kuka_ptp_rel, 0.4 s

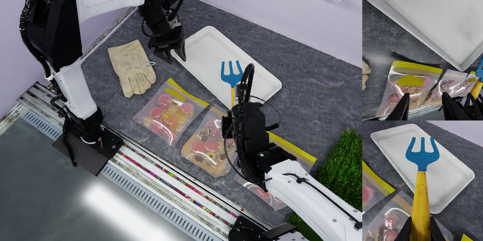R joints 53 75 34 3 19 6, 264 -55 112, 72 39 -58, 54 -83 11, 24. L joints -7 98 80 -65 24 -32, 322 190 131, 5 -42 -91, 38 -83 41, 43. Camera -89 -78 712, 37 22 -90, 53 -85 1

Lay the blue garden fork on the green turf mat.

R: PTP_REL {A1 -6.34, A2 -8.76, A3 -5.02, A4 -2.87, A5 -1.76, A6 -0.58}
R: GRIP(12.7)
L: PTP_REL {A1 5.11, A2 2.74, A3 -0.01, A4 -1.54, A5 5.70, A6 12.11}
L: GRIP(39.2)
